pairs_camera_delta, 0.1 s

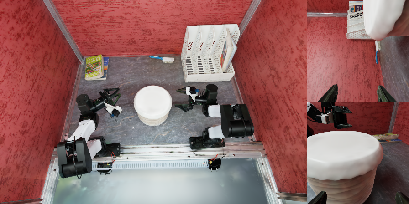R 141 -22 915, -98 -10 16, 16 -88 44, 89. L -194 -51 873, 78 -53 33, -3 50 87, 51. Camera 957, -1 -46 -89

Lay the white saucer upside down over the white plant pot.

R: position x=+3 y=-1 z=+4 rotation rx=-1.5 ry=+0.6 rz=+1.1 | L: position x=+1 y=+0 z=-6 rotation rx=+1.5 ry=+0.4 rz=+1.9 grip=+1
